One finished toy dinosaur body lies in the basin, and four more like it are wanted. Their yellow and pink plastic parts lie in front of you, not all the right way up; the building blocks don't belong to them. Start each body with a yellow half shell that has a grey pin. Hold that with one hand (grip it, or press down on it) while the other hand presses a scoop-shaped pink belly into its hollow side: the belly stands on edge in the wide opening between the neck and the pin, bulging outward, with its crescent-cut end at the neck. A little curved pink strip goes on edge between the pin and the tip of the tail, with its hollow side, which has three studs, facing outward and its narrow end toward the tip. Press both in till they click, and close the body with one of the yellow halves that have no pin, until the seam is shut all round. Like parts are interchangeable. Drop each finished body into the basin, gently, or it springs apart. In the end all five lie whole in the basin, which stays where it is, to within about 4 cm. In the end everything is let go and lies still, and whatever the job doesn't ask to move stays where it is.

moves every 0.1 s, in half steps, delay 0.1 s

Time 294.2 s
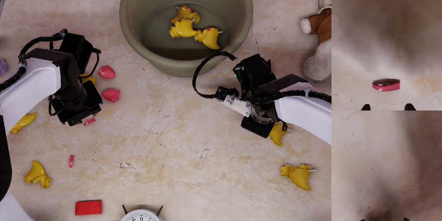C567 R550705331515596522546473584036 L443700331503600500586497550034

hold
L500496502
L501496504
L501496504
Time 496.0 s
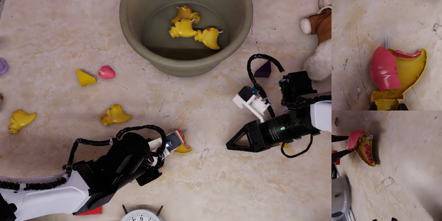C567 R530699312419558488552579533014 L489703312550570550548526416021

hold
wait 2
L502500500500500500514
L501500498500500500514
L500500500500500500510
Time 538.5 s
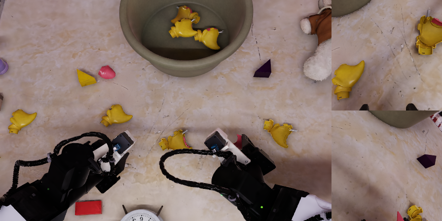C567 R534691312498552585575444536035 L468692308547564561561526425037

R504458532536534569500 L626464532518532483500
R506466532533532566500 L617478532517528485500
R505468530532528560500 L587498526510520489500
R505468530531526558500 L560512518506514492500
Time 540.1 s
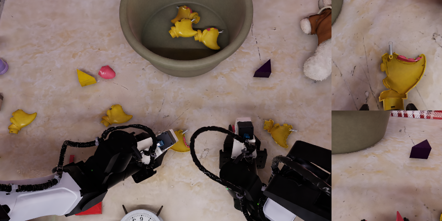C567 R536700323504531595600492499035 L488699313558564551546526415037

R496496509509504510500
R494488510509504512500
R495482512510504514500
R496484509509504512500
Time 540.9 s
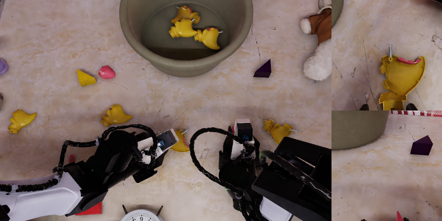C567 R536701323503530595600494498035 L489699313558563551546526415037

R501492504505502505500
R502494501
R504498499
hold
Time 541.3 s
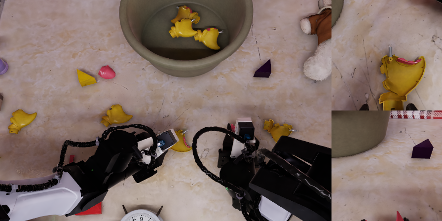C567 R536700324503527596600498497035 L489699313558563551546526415037

R503502497
R503504497
R501504498
R501504498
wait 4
R500502500498500499521 L490510492495500505500
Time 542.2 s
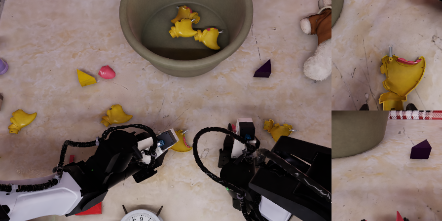C567 R536700324504527596600497497035 L489699313558563551547526415037

R500502500498500499521 L483518484489500513500
R508508492489500488512 L481510480487502514500
R515512486482500478500 L481494482489500513500
R511492487483498482500 L498450499502500500500
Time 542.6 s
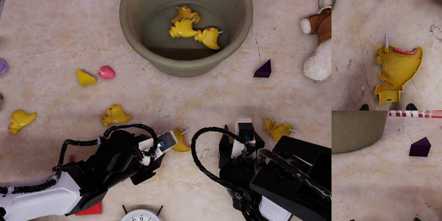C567 R537701323505530595600493497055 L487700311555568549545525414037

R506476490487496489500 L513414511511500487500
R504476491485496491500 L516416515517500479500
R501486489483494492500 L513432511521500476500
R499496490479492491500 L505496505510500489500
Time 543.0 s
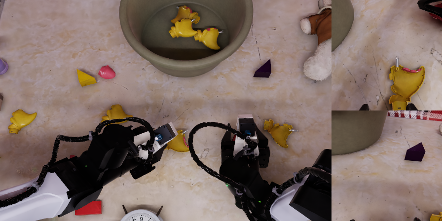C567 R538695322506533594599489498055 L489688313560560553547527416037

R498498490478492493500 L502542501501500498500
R494494493478492495500 L499568496495500505500
R494494493479494497500 L494574493492502508500
R494496491477494498500 L494552493495502505500
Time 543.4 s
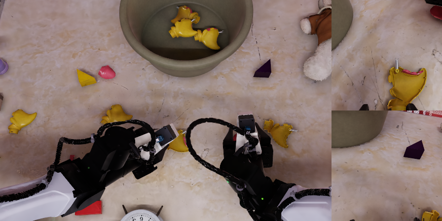C567 R538693321505541591599484502055 L489693314559561553547526416037

R495496489475494498500 L497534495499502502500
R495494489473494501500 L499520494
R495494487473494501500 L497514495
R496498484471494499500 L496510493
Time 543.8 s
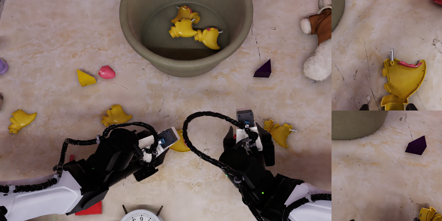C567 R538692320504549587598482505055 L489698314558563551547526415037

R496498483469494500500 L496512491
R496496483465496501500 L496514491
R495494481466496502500 L494514491
R496496476462496503500 L496512493
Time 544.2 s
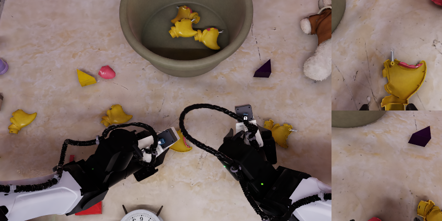C567 R538691319504561579598481510055 L489698313558563552547526416037

R497498472459498502500 L499506494
R497498470455498503500 L503500497
R496496468454500505500
R499502463450502504500
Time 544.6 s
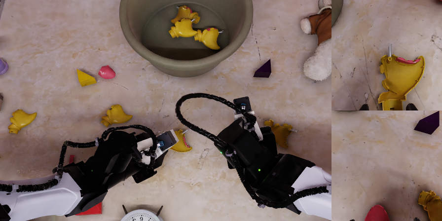C567 R537690317503573568598483514055 L489699313558563551546526415037

R498506459445504503500
R497510455439506505500
R497508453435508506500
R497508449432512507500
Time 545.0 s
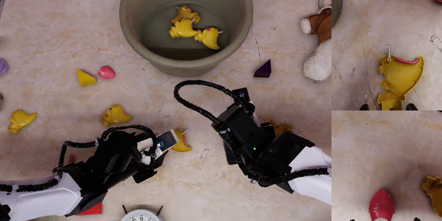C567 R537690315504587549598487515055 L489699313559563551546526415037

R495506446428514508500
R485508465433518513500
R477506483438522518500
R478522503450524515500
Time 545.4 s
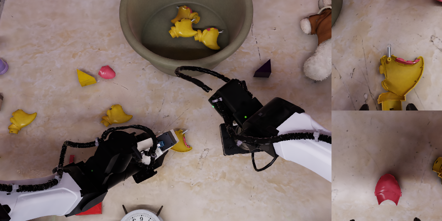C567 R535692314504598521599494510055 L489699313559563551546526415037

R482538517459524510500
R492538500468516506500
R499530486476510502500
R497508480486506503500
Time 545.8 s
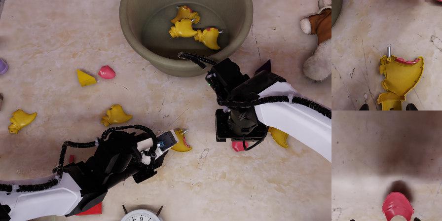C567 R534699318502600503600498500055 L489699313559563551546526415037

R496498484490504502500
R496496484490504502500
R499496486492504502500
R499496486492504502500
R499496486492504502500
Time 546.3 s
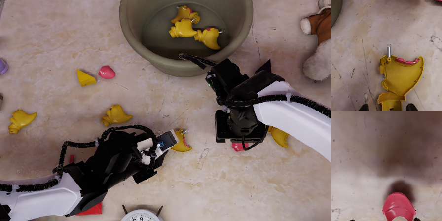C567 R533699317501600502600499499055 L489699313559563551546526415037

R499496488492502502500
R500496492
R499496496
hold
